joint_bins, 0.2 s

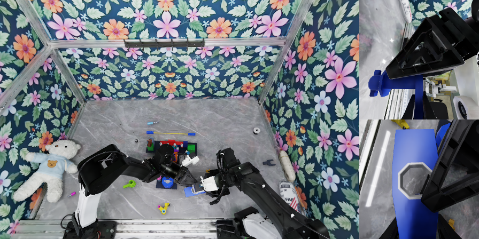R joints 20 57 33 -49 -27 -83, 149 -171 81, 7 50 -86, 95 24 21, 47. L joints -51 119 53 46 68 -61, 148 -126 107, -50 -85 -13, -21 -2 98, 10. Camera -119 -67 883, 62 1 -78, 0 -100 -1

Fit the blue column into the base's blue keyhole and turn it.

128 127 128 128 128 128 42 128 128 128 128 128 128 0
